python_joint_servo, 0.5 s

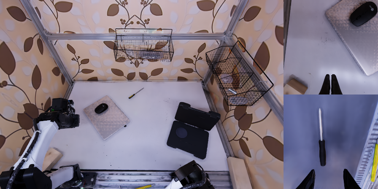R joints 119 108 82 -62 1 27, -172 11 82, -1 6 -100, 100 3 0, 45. L joints 7 67 56 -55 -1 0, 266 342 158, 41 7 -91, 12 -99 -2, 0. Camera -127 -54 893, 63 1 -77, 0 -100 -1
right.servo_j([2.081, 1.891, 1.438, -1.075, 0.020, 0.478])
right.gripper.move(0.045)
left.servo_j([0.123, 1.172, 0.979, -0.964, -0.019, 0.007])
left.gripper.move(0.000)

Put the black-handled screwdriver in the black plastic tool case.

right.servo_j([2.128, 1.945, 1.378, -0.964, 0.024, 0.525])
